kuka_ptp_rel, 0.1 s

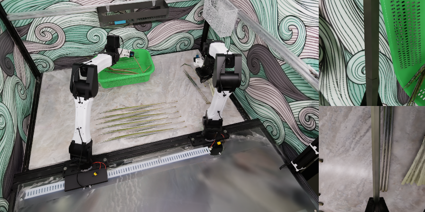R joints -16 89 69 -64 -5 -23, 284 -367 124, 13 5 -99, 15 -99 -3, 6. L joints -26 129 107 -3 -23 95, 604 78 200, 92 -2 -38, -36 28 -89, 2. Camera -509 94 929, 63 -17 -75, -26 -97 0

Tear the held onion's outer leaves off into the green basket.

R: PTP_REL {A1 -0.19, A2 0.48, A3 -2.75, A4 2.25, A5 0.43, A6 -0.47}
R: GRIP(3.0)
L: PTP_REL {A1 0.53, A2 0.72, A3 -0.43, A4 0.10, A5 -0.34, A6 0.49}
L: GRIP(1.2)
